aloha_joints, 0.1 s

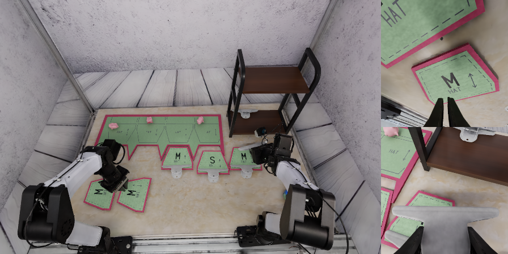R joints -17 74 34 -8 -20 -22, 333 -350 93, 71 13 -69, 19 -98 1, 50. L joints -8 85 53 -63 10 -62, 212 247 65, -11 -16 -98, 82 -58 0, 4. Camera -135 -36 892, 62 -2 -79, -7 -100 -3
[-0.147, 1.491, 0.931, -1.103, 0.177, -1.089, 0.05, -0.299, 1.288, 0.590, -0.143, -0.346, -0.378, 0.57]

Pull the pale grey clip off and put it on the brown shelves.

[-0.148, 1.486, 0.931, -1.103, 0.176, -1.093, 0.04, -0.400, 1.519, 0.717, -0.008, -0.347, -0.340, 0.41]
